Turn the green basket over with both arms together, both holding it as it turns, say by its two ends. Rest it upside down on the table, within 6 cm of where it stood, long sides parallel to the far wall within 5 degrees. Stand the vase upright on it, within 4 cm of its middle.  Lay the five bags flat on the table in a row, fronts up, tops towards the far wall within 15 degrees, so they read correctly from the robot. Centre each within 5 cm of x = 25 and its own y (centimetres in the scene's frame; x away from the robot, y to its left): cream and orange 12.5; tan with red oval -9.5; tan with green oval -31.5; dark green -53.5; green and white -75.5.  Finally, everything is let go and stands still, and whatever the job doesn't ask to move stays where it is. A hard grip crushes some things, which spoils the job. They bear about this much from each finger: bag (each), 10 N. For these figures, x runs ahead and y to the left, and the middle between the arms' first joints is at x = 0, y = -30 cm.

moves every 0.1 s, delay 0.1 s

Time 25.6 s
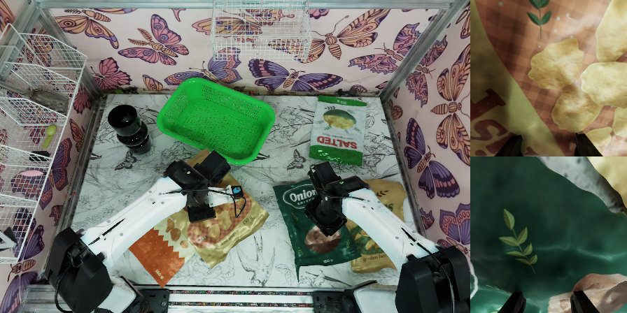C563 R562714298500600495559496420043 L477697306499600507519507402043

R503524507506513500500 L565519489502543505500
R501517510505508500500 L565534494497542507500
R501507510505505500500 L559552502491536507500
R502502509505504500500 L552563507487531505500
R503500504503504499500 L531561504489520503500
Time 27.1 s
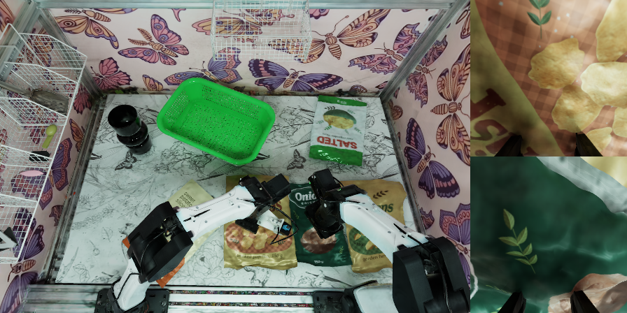C563 R562722299500600499546499411043 L510720305498600503455502411043

L498508494497501501500
L499502497
hold
hold
hold
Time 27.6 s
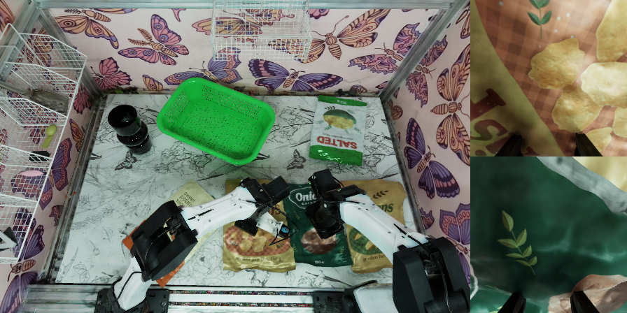C563 R563722299500600499546499411043 L510723304497600500455499411043

hold
hold
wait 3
R499500501500500501511 L499499499499499500511
R499500501500500501511 L499499499499499500511
R499500501500500501507 L500499500500499500507
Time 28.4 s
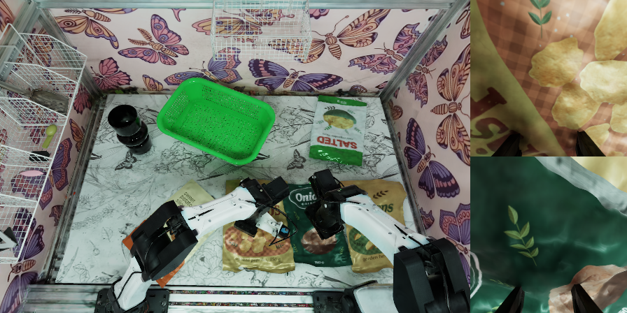C563 R563722299500600499546499411050 L509724303497600499454498411050

hold
L501499502
L501499502
L501499502
L501499502
R501496500 L501495502
R501492500 L501491502
R507475502 L495475500
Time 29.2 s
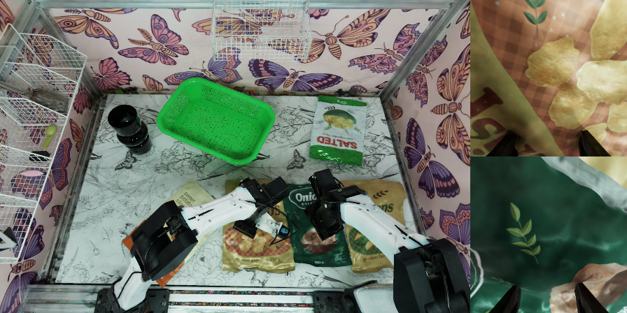C563 R562722299499600499546500411054 L509724303496600499454497411053

R513458505500499501500 L489459498501500497500
R539454512500500500500 L465449492501498495500
R563459513499500498500 L442445487501497494500
R582478510496499496500 L421458479500495496500
R586492509496496495500 L418473476499495499500
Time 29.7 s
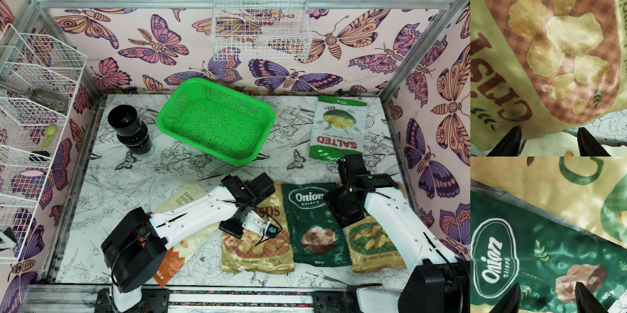C563 R576708306498600505539505408054 L496711300499600498458498409053

R575507508495491497500 L419491473499495501500
R564518509495488499500 L420499473500494502500
R540518507497487500500 L430507477501494502500
R523514508499488500500 L441511482503494501500
R509506508501491500500 L463511491503497501500
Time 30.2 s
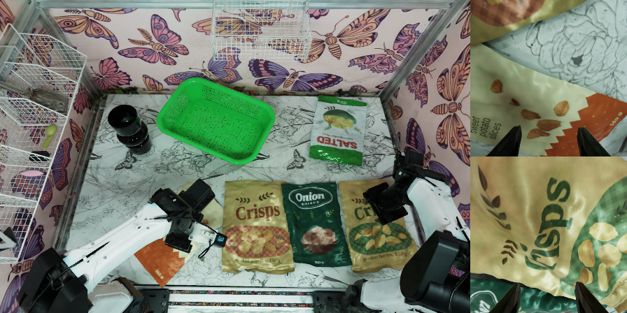C563 R603711307498600500539500408054 L462709289497600496471495405053

R505503507501494500500 L479508498504499500500
R502502506500496500500 L494502505505501499500
R502502505 L498500506505501499500
R502502504 L500498506504501499500
R502502504 L500498505503501499500
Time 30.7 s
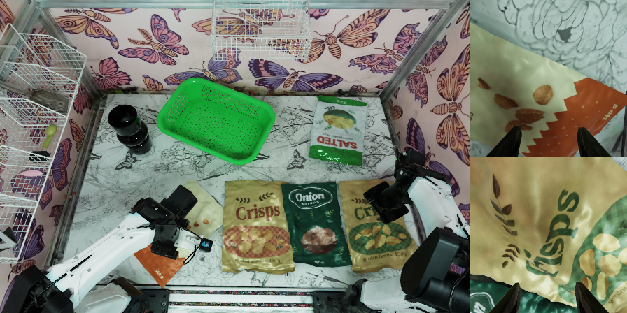C563 R604711308499600500545501411054 L454712286496600496474496404053

R501502503 L499498504503501499500
R501501502 L499498504503501500500
L499498503
L500499502
hold
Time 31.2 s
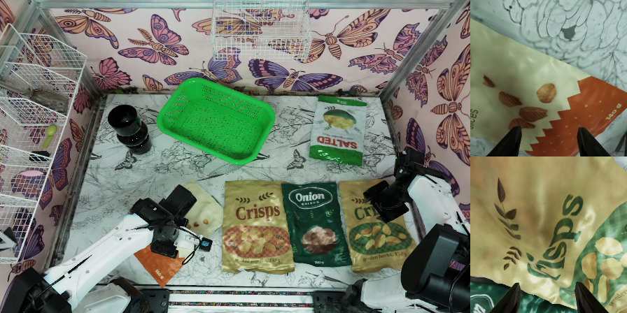C563 R605712309498600500546501411054 L454711287497600499473498404053

hold
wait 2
L500503500
L499506500
L499508500
L499509501
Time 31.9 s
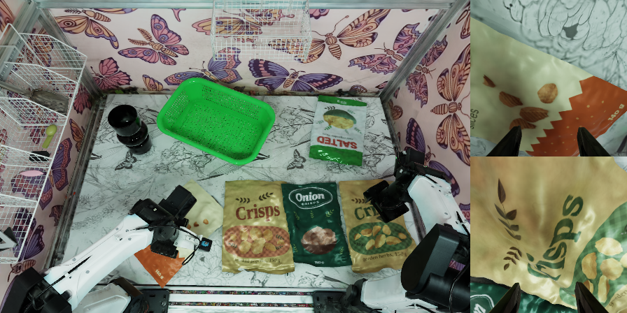C563 R605712309498600500546501411054 L454712287497600499473499404053

L499510502
L499511502
L498512502
L498512502
L498512502
